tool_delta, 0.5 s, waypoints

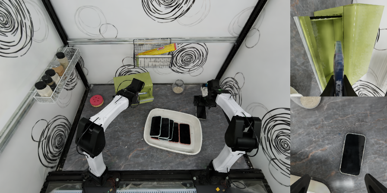R 387 749 563, -2 89 45, 100 4 -5, 93. L -84 676 578, -11 70 71, -12 -71 69, 11. Camera 887, 0 77 64, 100 0 0

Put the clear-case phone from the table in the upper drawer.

R484543540488505513501 L513493499503507503489
